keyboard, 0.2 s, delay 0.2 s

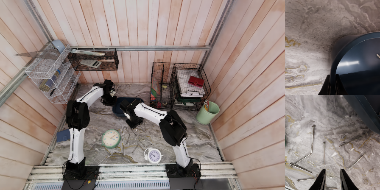R -57 808 388, -3 100 4, 75 0 66, 24. L -234 827 572, 19 98 11, 98 -19 -5, 6. Camera 882, 0 77 63, 100 1 0

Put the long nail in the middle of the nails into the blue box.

R> f14 s6 L> x6
